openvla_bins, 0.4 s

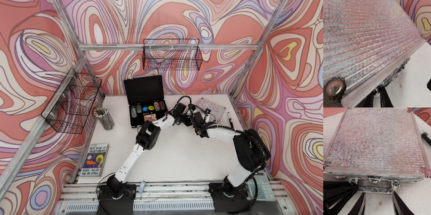R 290 111 954, 39 -8 92, 87 36 -33, 41. L 247 113 1031, 85 29 43, 33 33 -88, 10. Camera 892, 0 -64 -77

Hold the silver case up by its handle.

128 128 128 128 128 128 109 129 125 125 129 129 127 0
